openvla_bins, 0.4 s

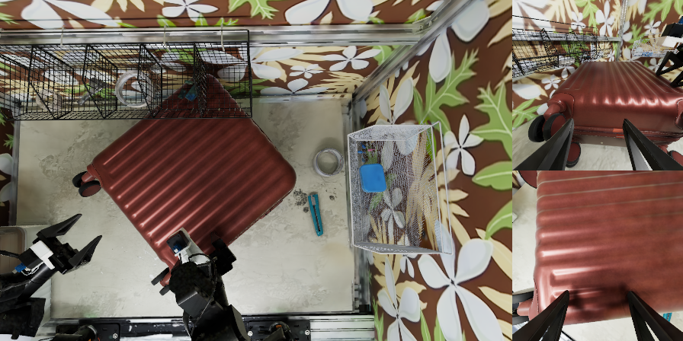R -133 180 663, -32 -42 85, 84 -55 4, 76. L -401 137 661, 70 -69 16, 70 71 -4, 65. Camera 933, 0 -7 -100

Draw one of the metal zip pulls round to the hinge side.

128 128 128 128 128 128 213 164 148 122 133 128 121 185
